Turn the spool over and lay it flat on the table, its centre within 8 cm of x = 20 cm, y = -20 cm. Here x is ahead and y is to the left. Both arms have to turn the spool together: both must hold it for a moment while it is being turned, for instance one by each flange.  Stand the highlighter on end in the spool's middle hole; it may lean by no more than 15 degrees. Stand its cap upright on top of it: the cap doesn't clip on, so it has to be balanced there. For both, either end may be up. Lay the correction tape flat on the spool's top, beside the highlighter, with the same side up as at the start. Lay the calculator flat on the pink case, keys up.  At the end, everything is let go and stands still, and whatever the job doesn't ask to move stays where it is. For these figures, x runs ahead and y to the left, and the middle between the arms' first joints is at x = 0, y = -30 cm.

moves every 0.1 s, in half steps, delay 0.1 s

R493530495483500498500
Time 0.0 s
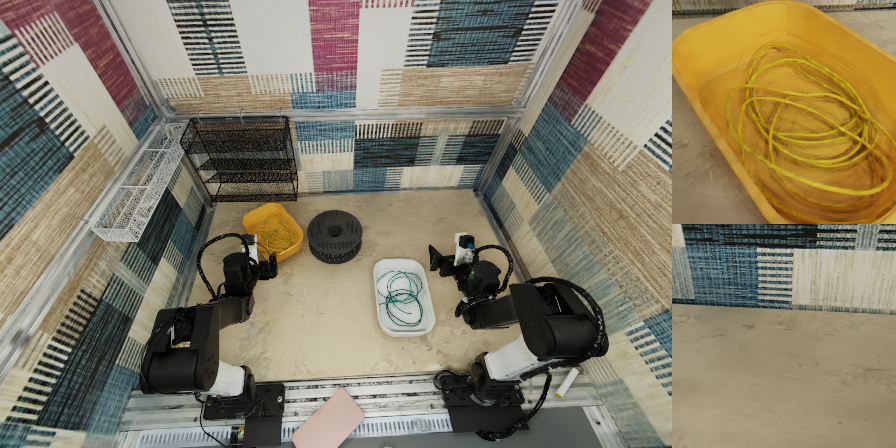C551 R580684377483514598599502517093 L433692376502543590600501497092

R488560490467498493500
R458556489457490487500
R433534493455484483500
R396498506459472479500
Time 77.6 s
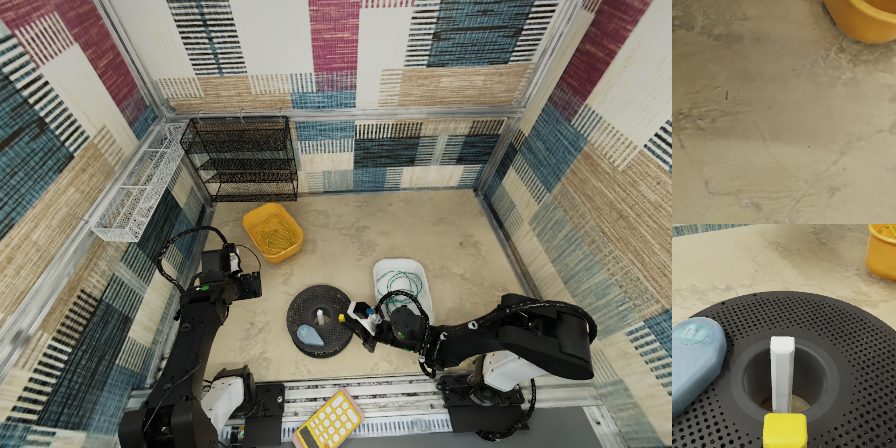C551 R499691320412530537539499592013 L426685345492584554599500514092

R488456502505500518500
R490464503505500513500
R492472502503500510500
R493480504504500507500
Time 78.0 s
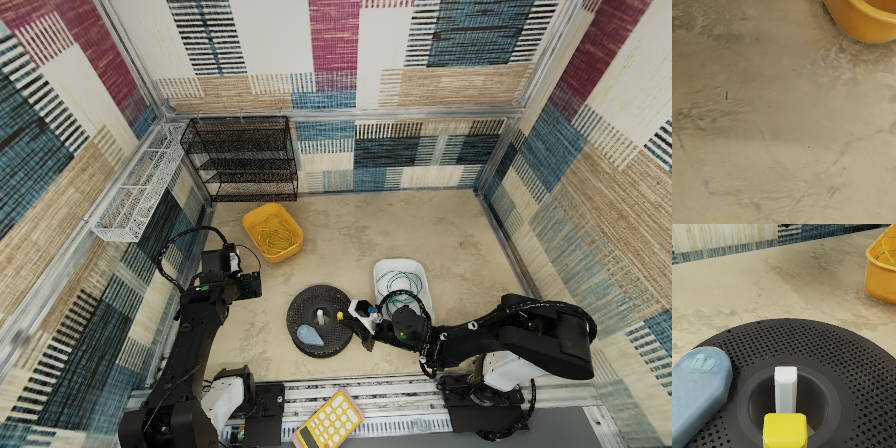C551 R498687320411524538539500592013 L426685345492584554599500514092

R495486503
R496488502
R498494501
hold
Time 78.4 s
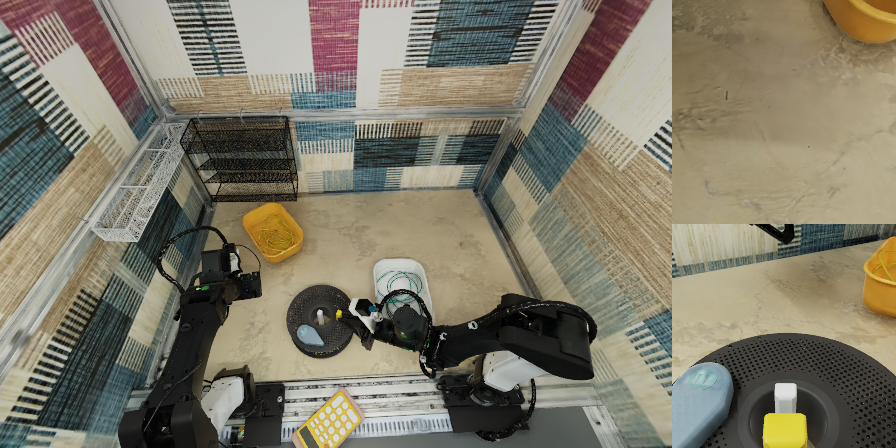C551 R497685320410521538539500592013 L426685345492584554599500514092

hold
hold
hold
hold
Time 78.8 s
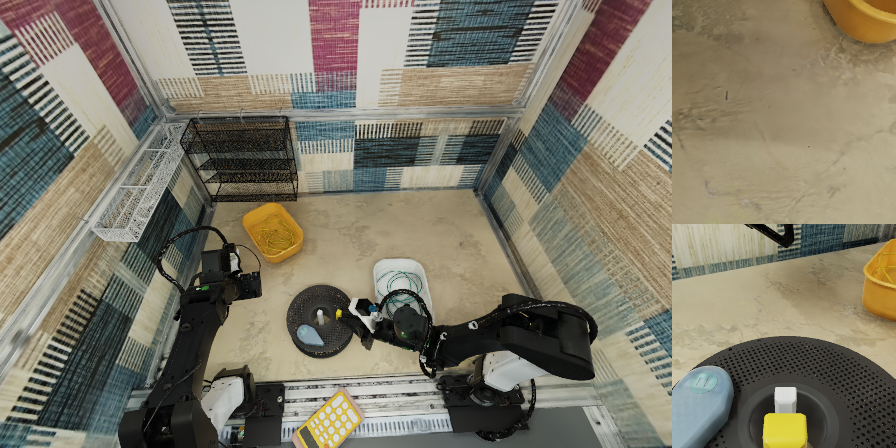C551 R497684320410520538539500592013 L426685345492584554599500514092

R500504500
R500504500
R493504504
R487504505
R472508511
R461520516
R451530519496500493500
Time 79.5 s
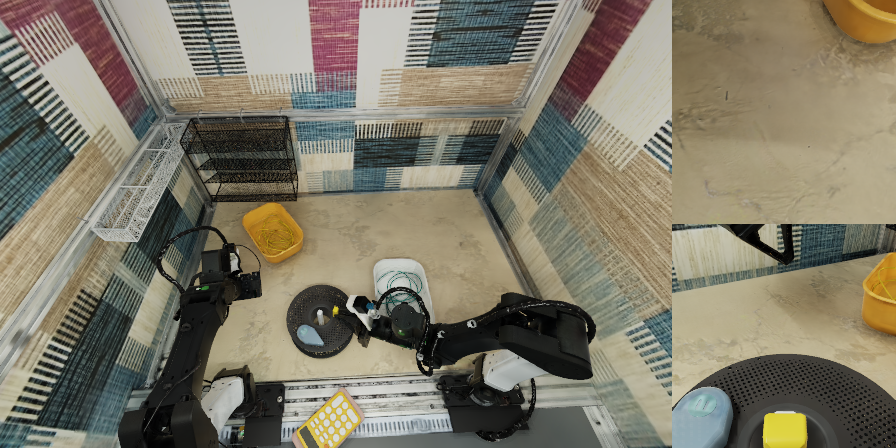C551 R494682321409518538539500592013 L426685345492584554599500514092

R450528520497500495500
R455520517
R460516515
R475514509
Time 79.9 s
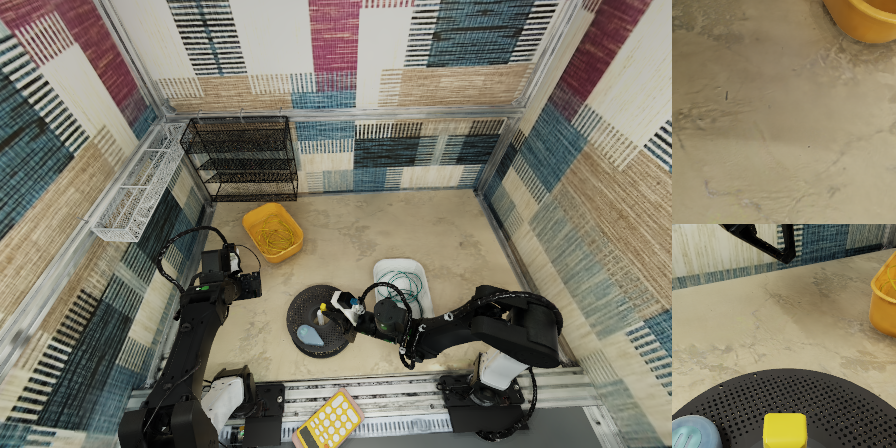C551 R486684325410520538539500592013 L426685345492584554599500514092

R487516505
R497520499
R499524498497500495500
R499524498497500495500
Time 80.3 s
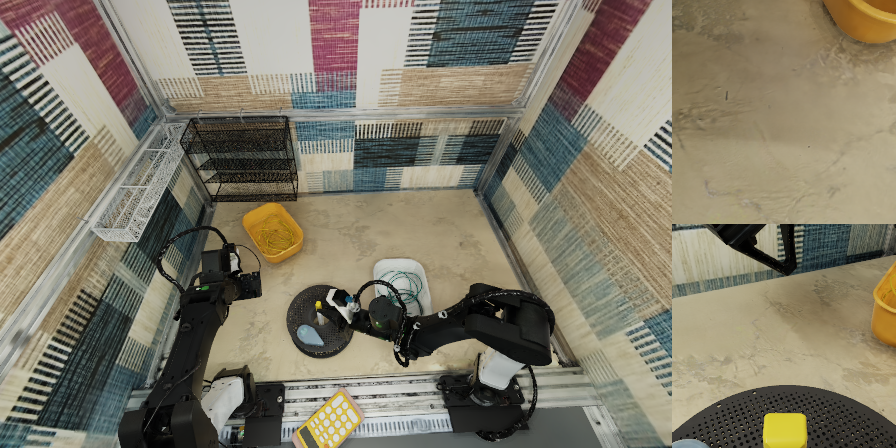C551 R484683326409519538539500592013 L426685345492584554599500514092

R500522500497500495500
R500516500
R500508500
R500504500
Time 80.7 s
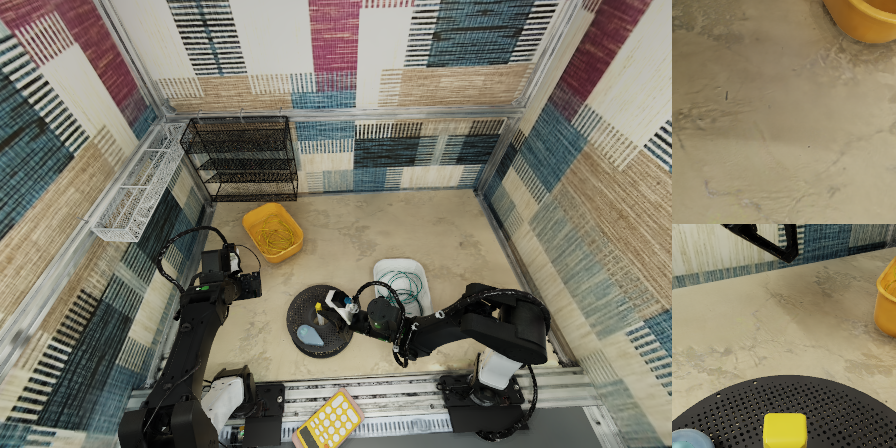C551 R483686325410521538539500592013 L426685345492584554599500514092

hold
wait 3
R501498502501500502500
R501502502
R502506504
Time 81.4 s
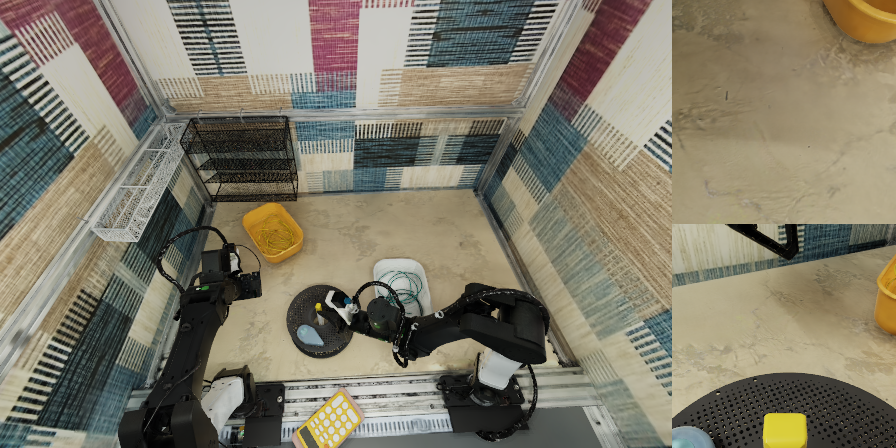C551 R483686325410521538539500592013 L426685345492584554599500514092

R504508503
R504508503
R504504503501500502500
R505504502
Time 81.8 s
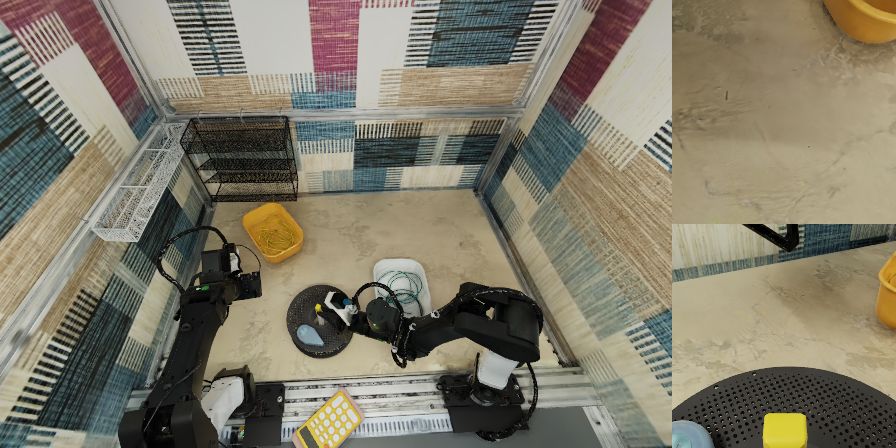C551 R483688325410522538538500592013 L426685345492584554599500514092

R505500502
R506500503
R506500503
R506500503
R506502499
R505504497
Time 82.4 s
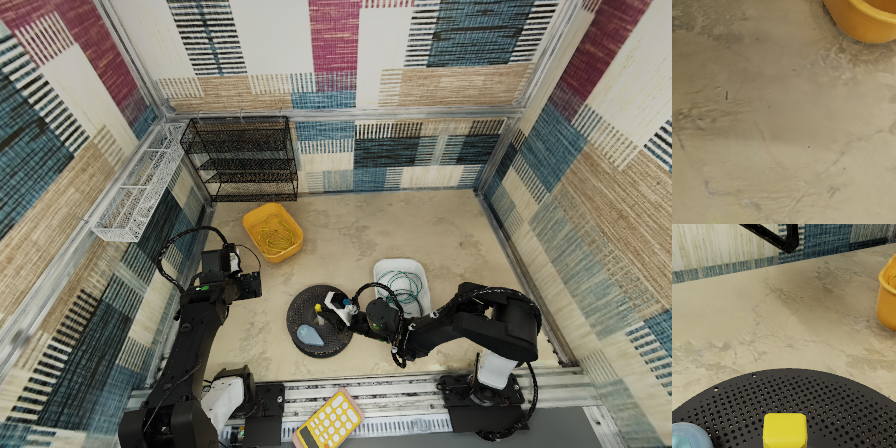C551 R483688326410521538539500592013 L426685345492584554599500514092

R506506499
R505508497
R504506498
hold
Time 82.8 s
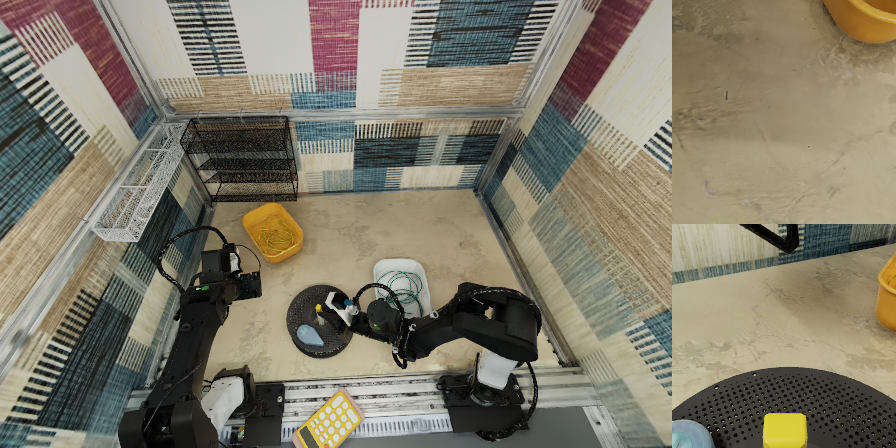C551 R484688325410521538539500592013 L426685345492584554599500514092

hold
hold
R501500502500500500523
R501500502500502500523
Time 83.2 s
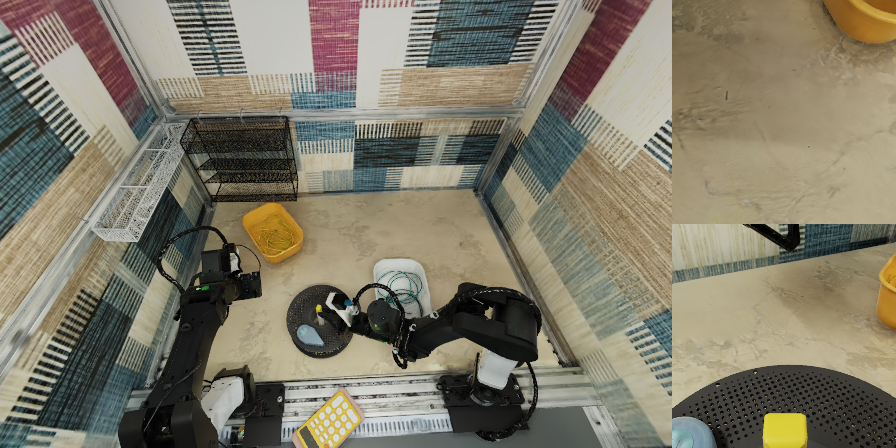C551 R484688325410521537538500592017 L426685345492584554599500514092

R500500500500502500515
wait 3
R503500501
hold
R512498498
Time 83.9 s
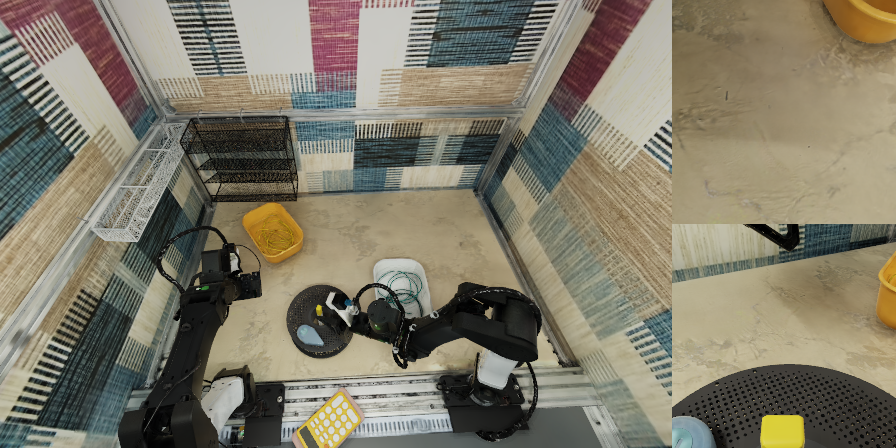C551 R484688325410521537538500592036 L426685345492584554599500514092

R519496492
R532496487498500496500
R540486485498500496500
R549466481
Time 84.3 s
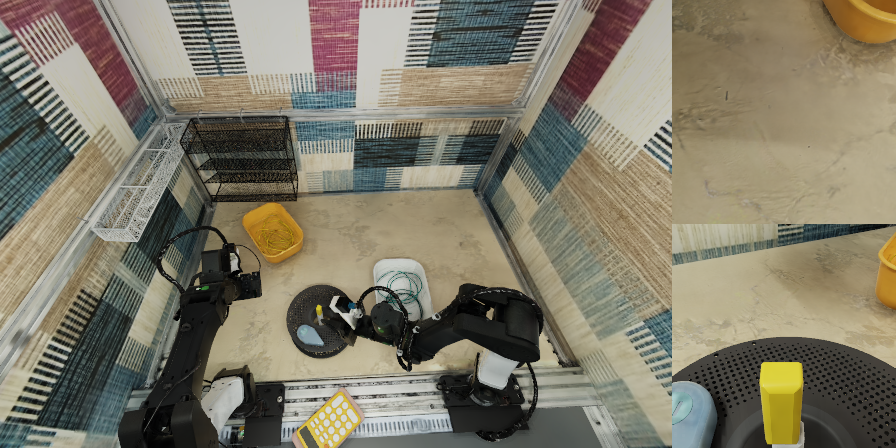C551 R488691324411524537539500592036 L426685345492584554599500514092

R555464475
R548466479500500500500
R537468485501500502500
R520484491
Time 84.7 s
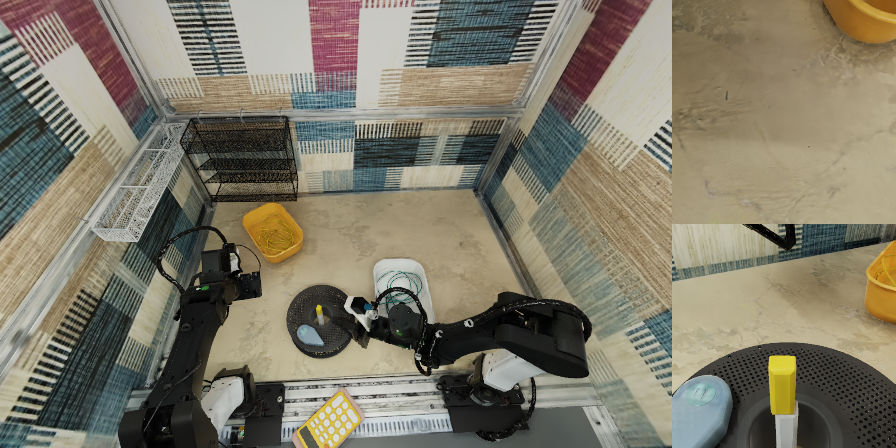C551 R495683321410520538539500592036 L426685345492584554599500514092

R511500494
R505508497
R506508499
R504506500
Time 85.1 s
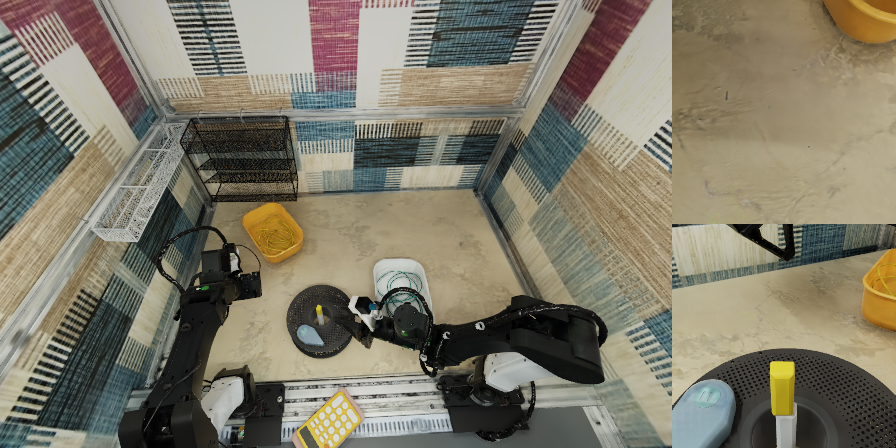C551 R497681320410519538539500592036 L426685345492584554599500514092

R504504498
hold
hold
hold
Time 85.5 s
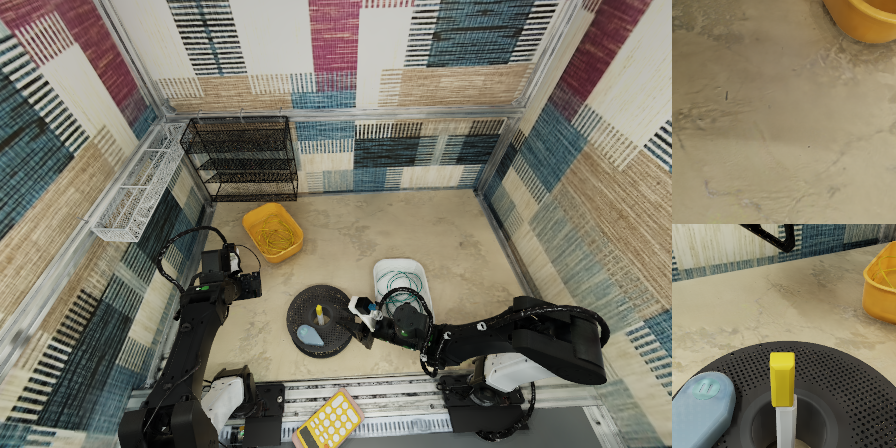C551 R497682320410521538539500592036 L426685345492584554599500514092

hold
hold
hold
hold
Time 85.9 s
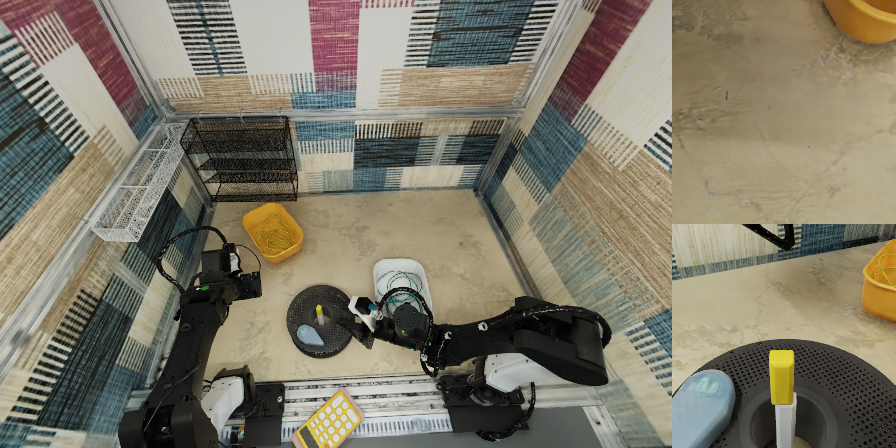C551 R497682320410522538539500592036 L426685345492584554599500514092

hold
hold
hold
hold
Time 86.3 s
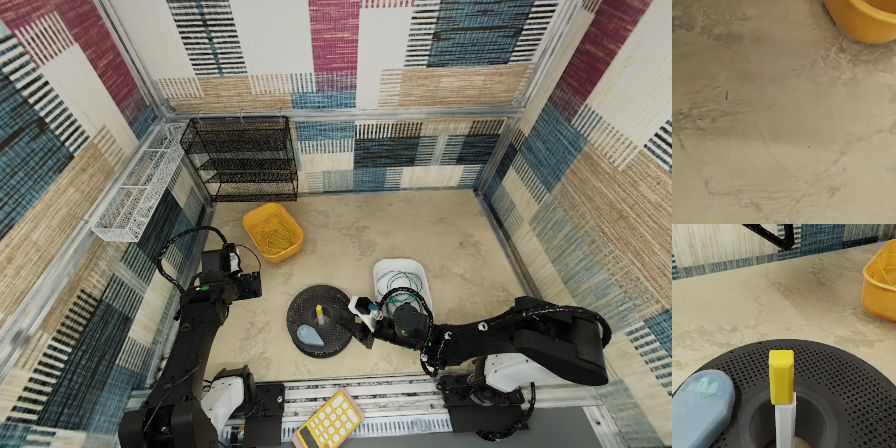C551 R497682320410522538539500592036 L426685345492584554599500514092

hold
hold
hold
hold
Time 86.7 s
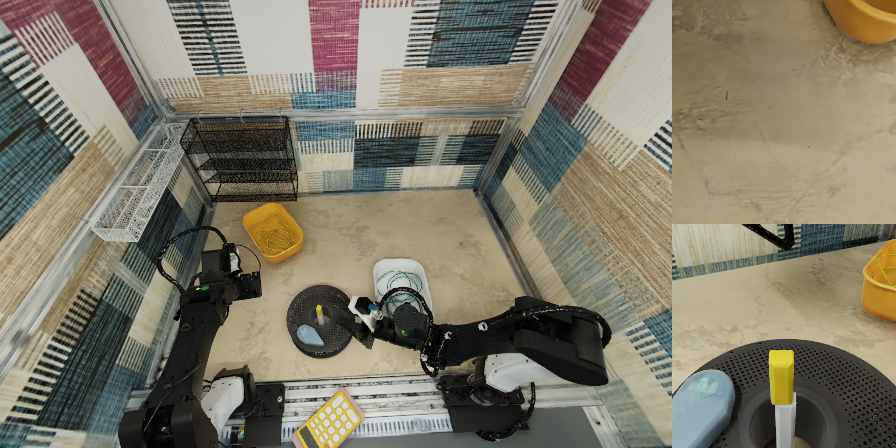C551 R497682320410522538539500592036 L426685345492584554599500514092

hold
hold
hold
hold
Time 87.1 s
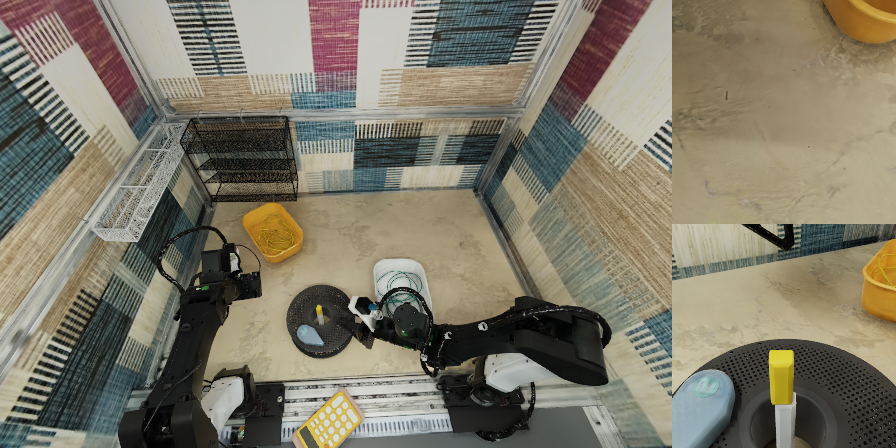C551 R497682320410522538539500592036 L426685345492584554599500514092

done
